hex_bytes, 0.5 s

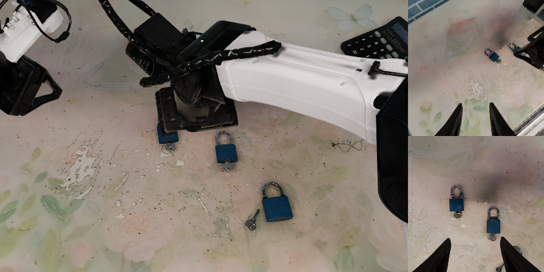R -22 599 435, -5 92 39, 99 -1 16, 68. L -232 484 409, 33 83 46, 80 0 -59, 37. Camera 716, -1 83 56, 100 1 0

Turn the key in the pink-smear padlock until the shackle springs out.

7FE8007F8800800800426800800800800800800968
